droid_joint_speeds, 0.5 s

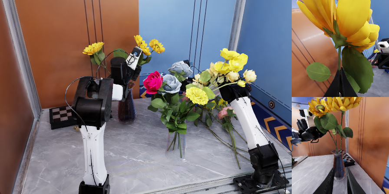R joints 5 143 96 82 -70 37, 532 -100 228, 19 96 21, 98 -18 -4, 29. L joints -23 100 69 42 9 24, 491 77 356, 84 -50 20, -38 -81 -43, 3. Camera -512 271 721, 85 -21 -48, -24 -97 0

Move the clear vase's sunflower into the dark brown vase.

[0.00, 0.00, 0.00, 0.00, 0.00, 0.00, 0.68, -0.01, 0.04, -0.08, 0.12, 0.01, 0.04, 1.00]
